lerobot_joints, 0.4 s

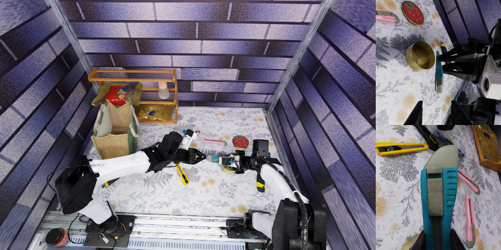R joints -5 70 37 -30 -48 -93, 265 -203 124, 39 71 -59, 86 -5 51, 26. L joints -50 92 57 4 23 -43, 251 -89 177, 22 -85 -47, -45 -52 73, 32. Camera -115 -42 849, 63 3 -77, 3 -100 0
{"right_j1.pos": -5.0, "right_j2.pos": 69.8, "right_j3.pos": 37.2, "right_j4.pos": -30.1, "right_j5.pos": -48.1, "right_j6.pos": -93.5, "right_grip.pos": 28, "left_j1.pos": -49.8, "left_j2.pos": 91.8, "left_j3.pos": 57.4, "left_j4.pos": 3.9, "left_j5.pos": 22.9, "left_j6.pos": -43.1, "left_grip.pos": 34}

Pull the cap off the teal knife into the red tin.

{"right_j1.pos": -5.4, "right_j2.pos": 70.0, "right_j3.pos": 37.4, "right_j4.pos": -30.1, "right_j5.pos": -48.1, "right_j6.pos": -93.2, "right_grip.pos": 0, "left_j1.pos": -50.1, "left_j2.pos": 92.0, "left_j3.pos": 57.7, "left_j4.pos": 4.2, "left_j5.pos": 23.0, "left_j6.pos": -43.3, "left_grip.pos": 33}
